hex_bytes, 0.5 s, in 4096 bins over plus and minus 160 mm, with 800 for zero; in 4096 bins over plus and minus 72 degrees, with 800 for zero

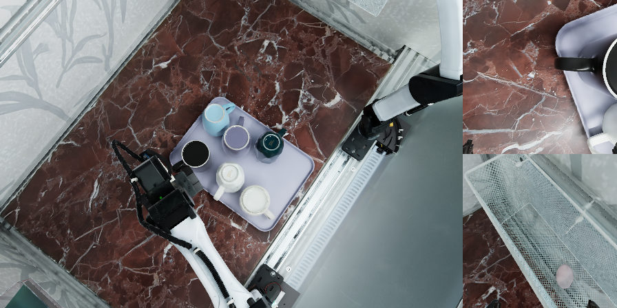R 277 615 600, -23 64 73, 95 -1 30, 56. L -160 875 91, -18 95 27, 83 0 55, 93. Camera 1040, -1 98 20, 100 1 0

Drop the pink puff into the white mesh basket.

83A75F76981782F7FC64C69E6067798277D975D000
